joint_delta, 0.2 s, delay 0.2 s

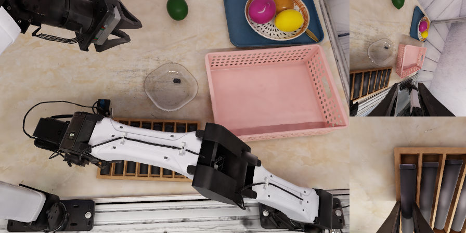R joints 75 145 129 -68 9 76, 163 184 29, 19 5 -98, -3 -100 -6, 20. L joints -17 92 92 -58 37 -49, 342 97 279, 25 -69 -68, 25 -63 73, 33. Camera -5 16 710, 36 -2 -93, -1 -100 1

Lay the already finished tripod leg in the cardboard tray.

R497497506498509502480 L500500500500500500501
